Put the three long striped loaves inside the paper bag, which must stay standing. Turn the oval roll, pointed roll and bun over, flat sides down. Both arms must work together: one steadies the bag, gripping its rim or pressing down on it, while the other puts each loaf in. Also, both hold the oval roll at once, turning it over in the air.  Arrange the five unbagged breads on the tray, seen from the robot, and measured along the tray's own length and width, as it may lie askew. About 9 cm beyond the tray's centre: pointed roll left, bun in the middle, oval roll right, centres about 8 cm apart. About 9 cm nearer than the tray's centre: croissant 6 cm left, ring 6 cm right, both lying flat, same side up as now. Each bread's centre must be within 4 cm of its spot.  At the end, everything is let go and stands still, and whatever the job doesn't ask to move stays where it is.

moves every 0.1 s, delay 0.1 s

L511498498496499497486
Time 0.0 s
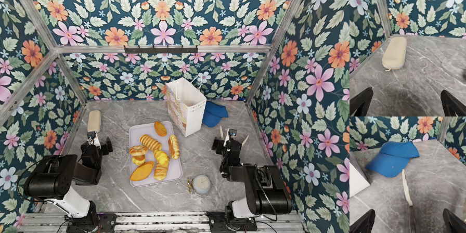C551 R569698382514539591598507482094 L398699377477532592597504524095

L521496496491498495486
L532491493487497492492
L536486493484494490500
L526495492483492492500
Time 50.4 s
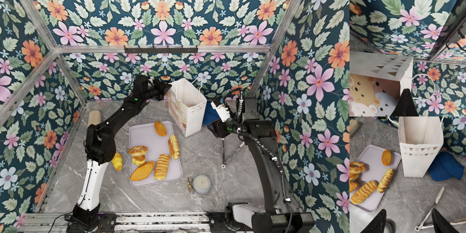C551 R539648367462569562585500552063 L496654435579514559510401510000

R487521500495511497500 L499509503
R489520504496512497500 L499509503
R485522506495512497500 L499509502
R477530505493511497500 L499509502
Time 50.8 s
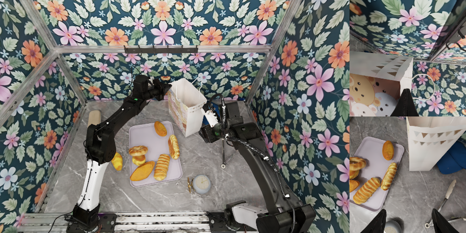C551 R532656365468575558588501547063 L496654435579514559510401510000

R484525505494509497500 L499509502
R486525507494511497500 L499509502
R483524509495511497500 L499509502
R476529509494511496500 L499509502
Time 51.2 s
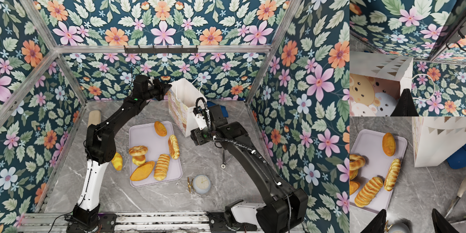C551 R524665366473580553590502543063 L496654435579514559510401510000

R482523507495509497500 L499509502
R485522511495510497500 L499510502
R484521516495511497500 L499509502
R478524520494511496500 L499509503
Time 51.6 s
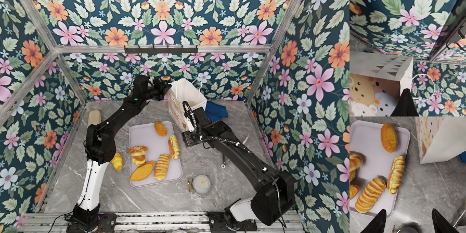C551 R516675367478585547593502538063 L496654435579514559510401510000

R481516516497508497500 L499509502
R483513519498508497500 L499509502
R483511523497509497500 L499509503
R478515529496509497500 L499509503
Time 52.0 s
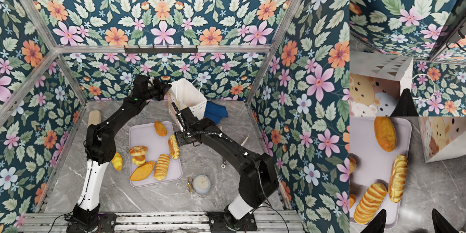C551 R509683372484589542595502532063 L496654435579514559510401510000

R485515519495507496500 L499509503
R489518514494507495500 L499509503
R490514514494507495500 L499510502
R488513518495506495500 L499509502
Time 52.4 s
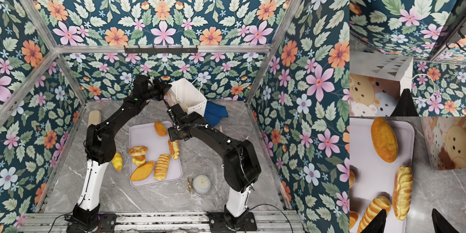C551 R502689380487591538596502527063 L496654435579514559510401510000

R490515514494506495500 L499509503
R496513508494505495500 L499510503
R498510505495504495500 L499509503
R499507503496504495500 L499509503
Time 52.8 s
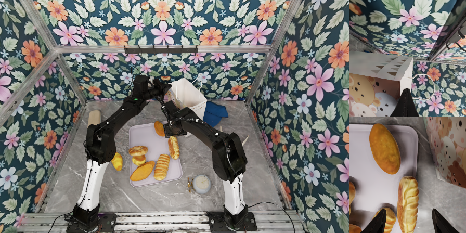C551 R498694386490593535597502523063 L496654435579514559510401510000

R499507503496503495500 L499510502
R500508502496503495500 L499509503
R501508501496503495500 L499509503
R501508501496503495500 L499509502
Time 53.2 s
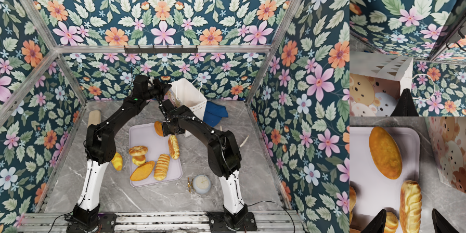C551 R496695388491594533598502521063 L496654435579514559510401510000

R501507501497503495500 L499509502
R501506500497502495500 L499509503
R504505497498502495500 L499509503
R505504497498501496500 L499509503
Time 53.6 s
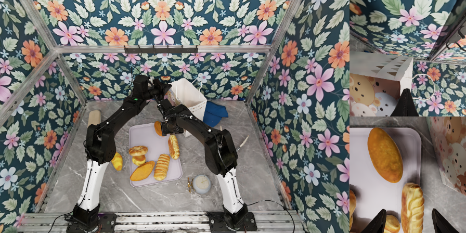C551 R494697389492595531598502520063 L496654435579514559510401510000

R506503497498501496500 L499509503
R506503496498501496500 L499509503
R506503496498501496500 L499509503
R505502497499501496500 L499509503
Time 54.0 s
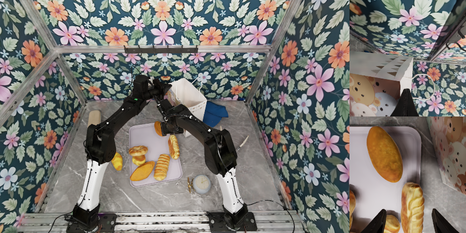C551 R495697389493595531598501520063 L496654435580514559510401510000

R503502499 L499509503
L499509502
L499510503
L499509503
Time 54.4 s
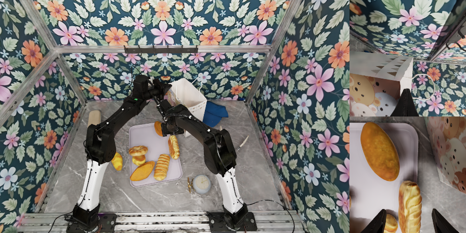C551 R496698389496595530598498519063 L496654435580514559510401510000

L499509503
L499510503
L499509503
R499513500504500501507 L499509503
R500525500507500502507 L499509503
R501524499507500502500 L499509503
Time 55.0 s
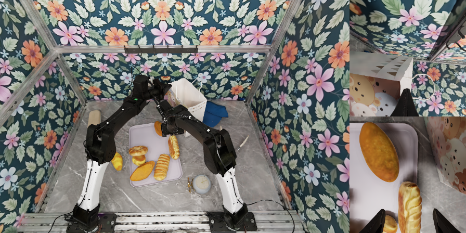C551 R496701388497595530598497519067 L496654435580514559510401510000

R498514505509500504500 L499509502
R493499515512500507500 L499509503
R493499515512500507500 L499509503
R496500511510500505500 L499510503
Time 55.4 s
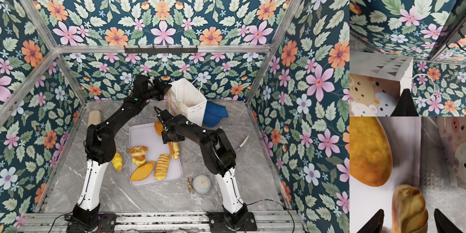C551 R497713387498595532598496519069 L496654435580514559510401510000

R497496509509500504500 L499509503
R497494510507500504500 L499509503
R497494509506500504500 L499510503
R498497508505500503500 L499509503
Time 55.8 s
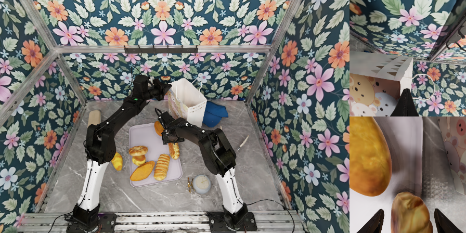C551 R496715389496593536598497519069 L496654435580514559510401510000

R500500506504500502500 L499510503
R501504505 L499509503
R502507505 L499509503
R502507504 L499509503
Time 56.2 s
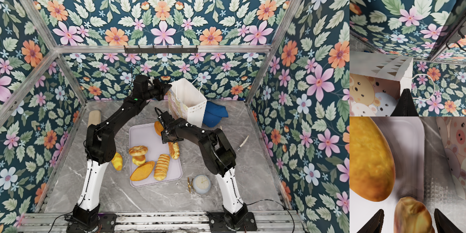C551 R495714391494592539598498518069 L496654435580514559510401510000

R503508503 L499509503
R503507501 L499509503
R504506501 L499509503
R504506501 L499510503
